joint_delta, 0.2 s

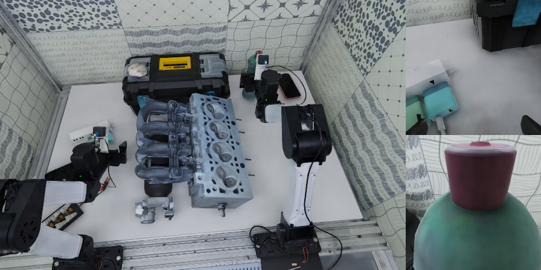R joints 0 123 75 39 1 0, 614 -303 145, 99 -1 -17, -1 -100 0, 87. L joints -7 89 20 44 0 5, 377 259 66, 89 -12 -44, -15 -99 -5, 88. Camera -90 -45 826, 53 -3 -85, -8 -100 -1

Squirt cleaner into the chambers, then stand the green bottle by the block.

R497510524480496498501
